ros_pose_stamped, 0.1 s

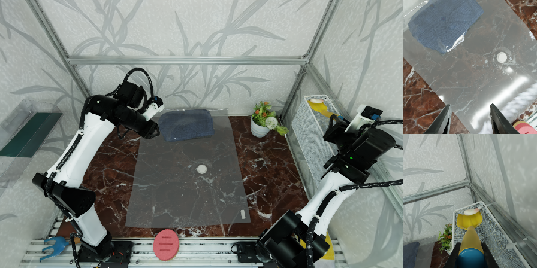R 334 -527 409, 98 -17 -6, -18 -96 -22, 24. L 365 121 312, 37 -30 -88, -61 -79 1, 45. Camera -121 -71 885, 63 1 -77, 0 -100 0
right_pose: {position: {x: 0.3339, y: -0.5266, z: 0.4090}, orientation: {x: -0.714, y: 0.143, z: -0.685, w: 0.020}}
right_gripper: {position: 0.0245}
left_pose: {position: {x: 0.3654, y: 0.1212, z: 0.3121}, orientation: {x: 0.918, y: -0.311, z: 0.231, w: 0.085}}
left_gripper: {position: 0.0454}

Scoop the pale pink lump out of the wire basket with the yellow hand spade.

right_pose: {position: {x: 0.3341, y: -0.5294, z: 0.4031}, orientation: {x: -0.719, y: 0.154, z: -0.677, w: 0.017}}
right_gripper: {position: 0.0003}
left_pose: {position: {x: 0.3653, y: 0.1212, z: 0.3121}, orientation: {x: 0.918, y: -0.311, z: 0.230, w: 0.085}}
left_gripper: {position: 0.0446}
